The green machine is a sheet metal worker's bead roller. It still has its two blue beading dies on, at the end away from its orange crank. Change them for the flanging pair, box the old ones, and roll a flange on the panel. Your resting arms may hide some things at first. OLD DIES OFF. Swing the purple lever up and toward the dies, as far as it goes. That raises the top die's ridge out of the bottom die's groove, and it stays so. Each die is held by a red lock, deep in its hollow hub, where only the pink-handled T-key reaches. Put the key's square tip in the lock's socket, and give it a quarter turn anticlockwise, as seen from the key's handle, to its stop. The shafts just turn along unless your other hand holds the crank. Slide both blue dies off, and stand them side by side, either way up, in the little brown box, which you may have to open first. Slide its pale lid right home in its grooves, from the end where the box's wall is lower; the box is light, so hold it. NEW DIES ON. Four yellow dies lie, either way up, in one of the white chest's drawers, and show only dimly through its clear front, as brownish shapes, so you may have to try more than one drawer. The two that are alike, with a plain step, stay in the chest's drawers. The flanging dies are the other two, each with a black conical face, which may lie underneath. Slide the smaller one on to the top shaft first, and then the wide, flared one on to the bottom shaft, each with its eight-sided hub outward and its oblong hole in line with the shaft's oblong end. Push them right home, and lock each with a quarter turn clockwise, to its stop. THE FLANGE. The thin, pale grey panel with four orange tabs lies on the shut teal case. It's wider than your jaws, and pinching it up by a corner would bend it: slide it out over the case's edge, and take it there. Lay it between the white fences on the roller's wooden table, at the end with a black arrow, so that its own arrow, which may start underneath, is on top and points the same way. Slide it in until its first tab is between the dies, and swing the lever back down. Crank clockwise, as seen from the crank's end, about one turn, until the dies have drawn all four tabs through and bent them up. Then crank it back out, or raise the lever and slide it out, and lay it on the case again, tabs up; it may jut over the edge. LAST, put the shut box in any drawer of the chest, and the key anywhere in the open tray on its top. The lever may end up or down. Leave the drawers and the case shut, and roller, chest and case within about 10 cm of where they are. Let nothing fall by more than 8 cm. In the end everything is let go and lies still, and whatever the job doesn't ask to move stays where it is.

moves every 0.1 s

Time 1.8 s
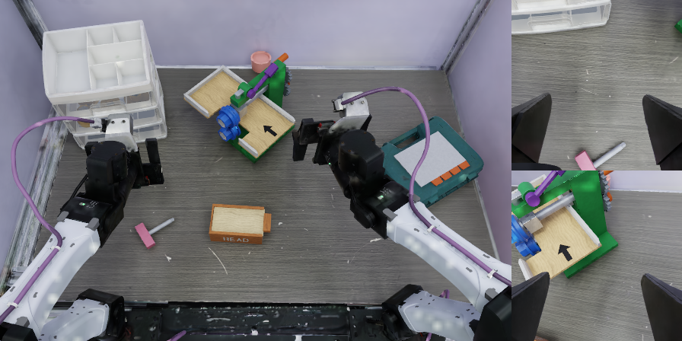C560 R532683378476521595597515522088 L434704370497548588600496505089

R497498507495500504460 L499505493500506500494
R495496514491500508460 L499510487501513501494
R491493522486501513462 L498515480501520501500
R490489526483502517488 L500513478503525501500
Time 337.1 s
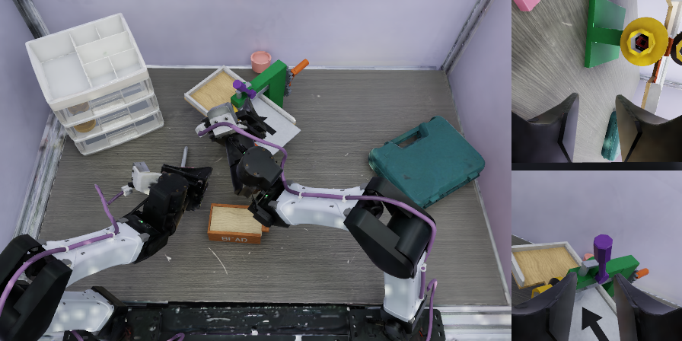C560 R491677390480479596590458509036 L470719369514546588526413541036

R501496504 L497500501
R501496504 L497500501
R501496504 L497500501
R501497503 L497500501
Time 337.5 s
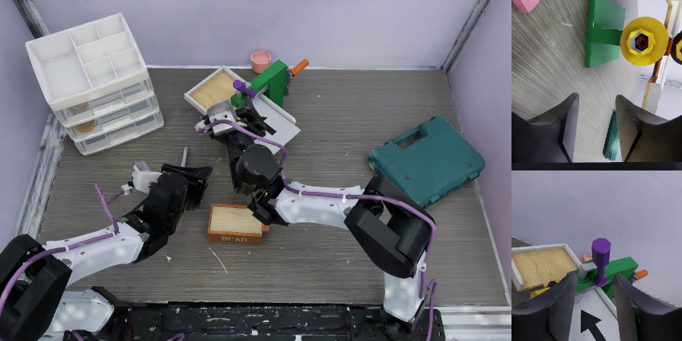C560 R491676391481478596590458508036 L470719370514546588527413541036

L497501500
L497500500
L498500500
hold
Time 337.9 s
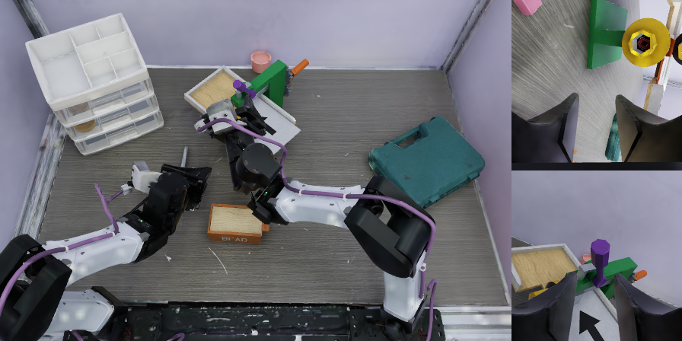C560 R491676391481479596590457508036 L470719370513546588528413541036

hold
hold
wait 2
R500497507
R500495515
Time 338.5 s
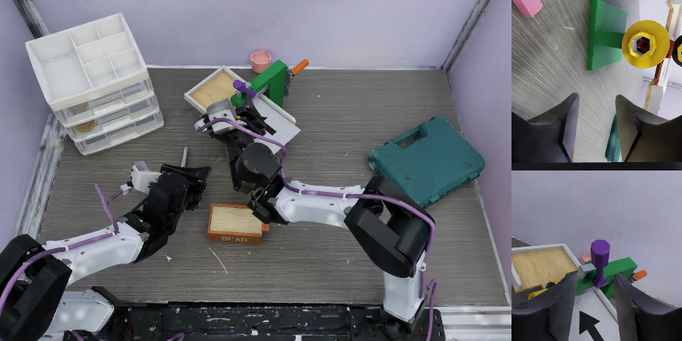C560 R491676392481479596590457508036 L469719370512546588528413541036

R500494520501501500500
R499494522
R496496519
R494497516
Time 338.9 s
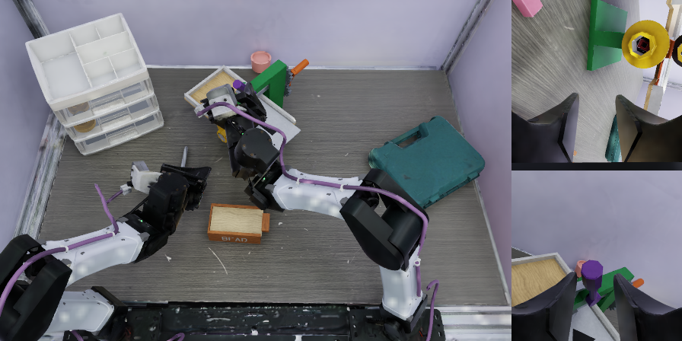C560 R491674399483478596590457505036 L469719370512546588528413541036

R495498510
R497500505
R497501501
R497500500
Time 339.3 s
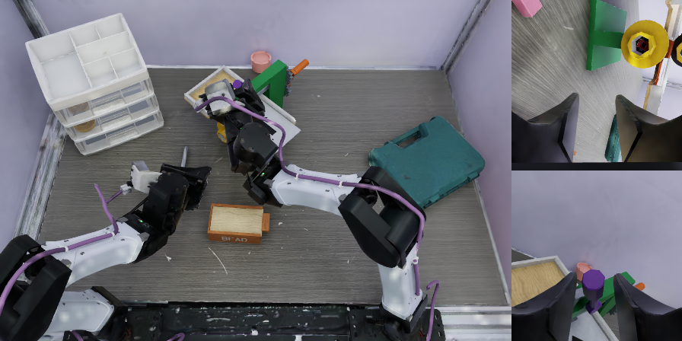C560 R491673401483478596590456506036 L469719370512546588528413541036

R498500500500499501493
R498500500500499501493
R498499500500499501495
hold
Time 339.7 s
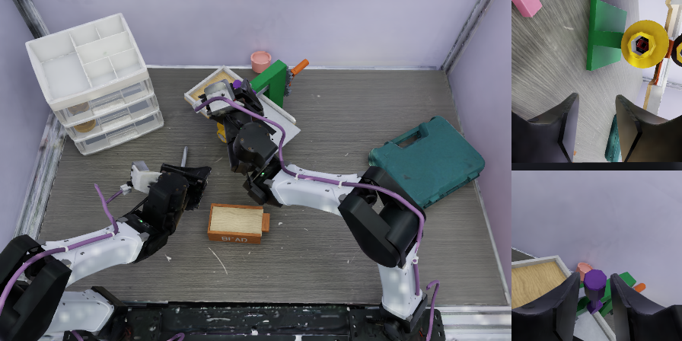C560 R490674401482478596590456507030 L469719370512546588528413541036

hold
hold
R500500500500500501479
R500500500500500501479
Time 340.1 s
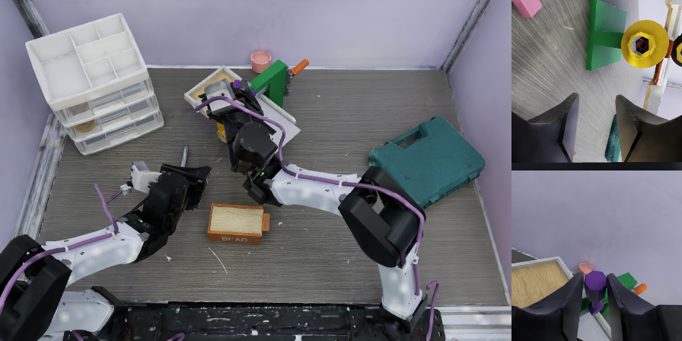C560 R490673401482478596590457507022 L469719370512546588528413541036

R500500500500500501486
R500500500500500500490
R500500500500500500490
R500500500500500500490
R503499503495499505490
R506497506491499510490
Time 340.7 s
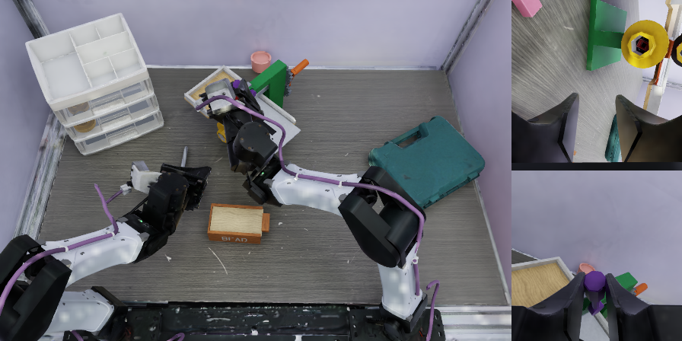C560 R490673401483479596591459507020 L469719370512546588528413541036

R509496509485499514490
R511496512481498517490
R512497513479498519490
R513498514479497520490
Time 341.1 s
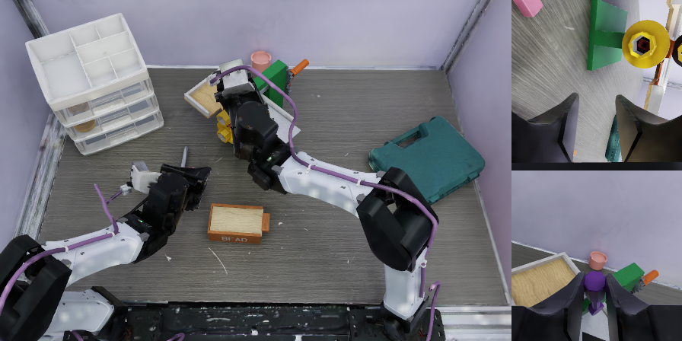C560 R493672404487492599596475511020 L469719370512546588528413541036

R513499514479497520490
R512500514479496520490
R512502514479496520490
R512504514479496520490
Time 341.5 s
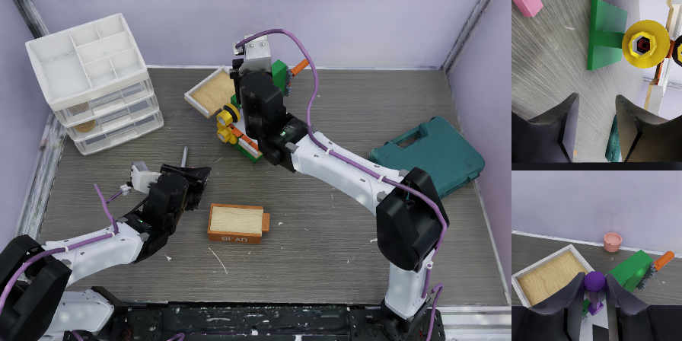C560 R497671408487510599599497513020 L469719370512546588528413541036

R511505513480496520490
R511506513480496520490
R510508512480496520490
R510509512480497519490
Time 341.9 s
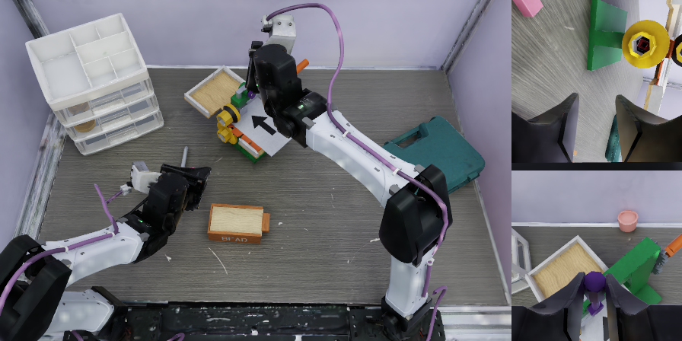C560 R501672413482526595597521512020 L469719370512546588528413541036

R509510511481497519490
R508511511481497519490
R506512510481497519490
R506513509481497519490
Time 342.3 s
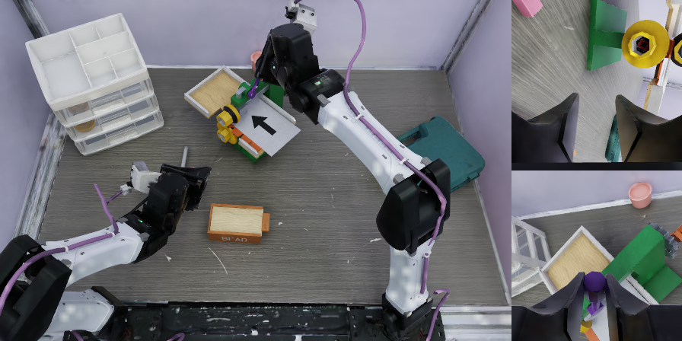C560 R505675416475541588591542506020 L469719370512546588528413541036

R505514508481497519490
R504515507482497518490
R503516507482497519490
R502517506481497519490
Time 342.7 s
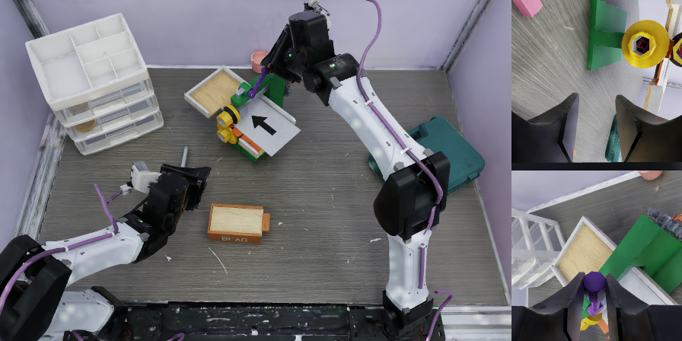C560 R508679419466552579581559496020 L469719370512546588528413541036

R501517505481497519490
R500518504481497519490
R499517503483497518490
R498517502484497517490
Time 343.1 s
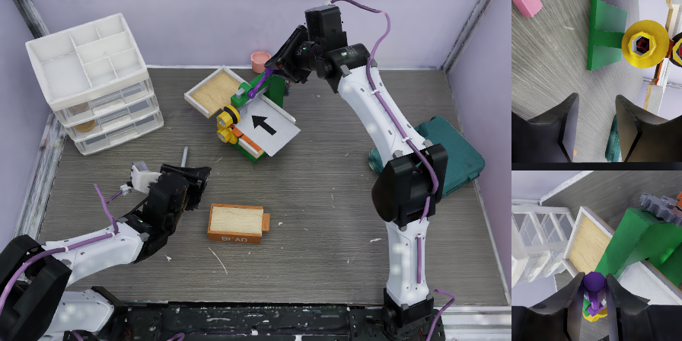C560 R510683421456559568568571483020 L469719370512546588528413541036

R497512501489497512490
R496507500494497507490
R495503499498497503490
R495503499
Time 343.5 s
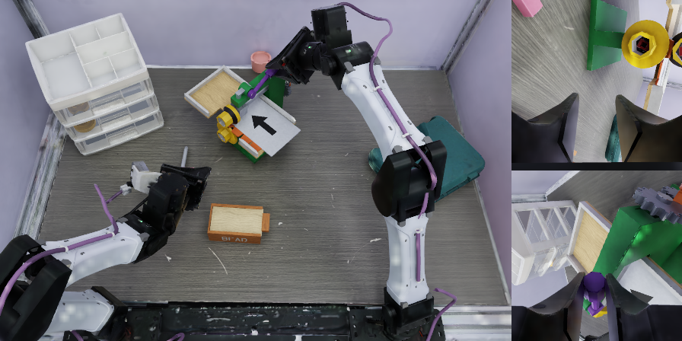C560 R510685422451560564564574479020 L469719370512546588528413541036

R495503499
R496503499
R496503499
R496503499
R496503499499499501514
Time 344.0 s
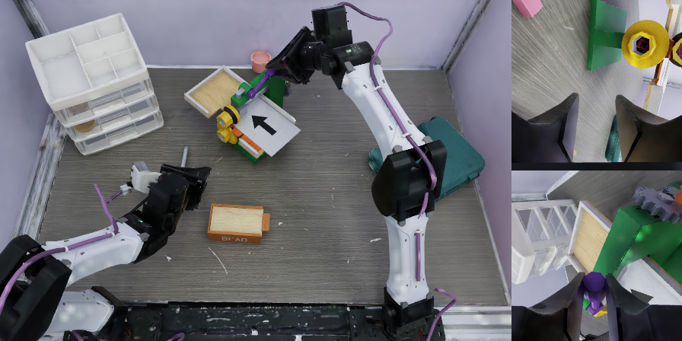C560 R510685422450560563563575479020 L469719370512546588528413541036

R496503499499499501505
R497503500
R502498502502501498495
R505495501503502497500
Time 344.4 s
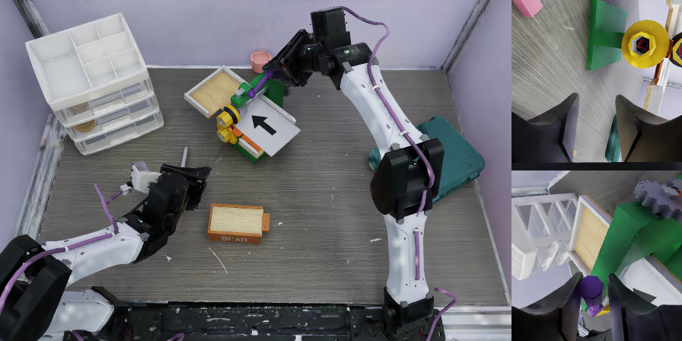C560 R509687422447560560561576478025 L469719370512546588528413541036

R505495501503502497500
R504495501503502497500
R504495501502502497512
R504496501502502498512
R503495500502501498509
